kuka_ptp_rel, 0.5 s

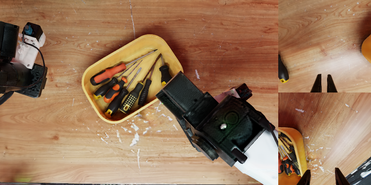R joints 48 87 71 -67 6 104, 211 -111 129, 16 1 -99, -84 -53 -14, 40. L joints -8 87 62 -50 3 8, 310 253 95, 23 -7 -97, -30 -96 0, 9. Camera 159 4 757, 17 0 -99, 1 -100 0

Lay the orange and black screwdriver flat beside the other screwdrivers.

R: PTP_REL {A1 1.04, A2 -7.66, A3 -6.93, A4 -0.74, A5 0.14, A6 1.05}
R: GRIP(40.1)
L: PTP_REL {A1 -10.02, A2 5.55, A3 5.49, A4 -0.65, A5 -0.80, A6 -2.86}
L: GRIP(9.1)
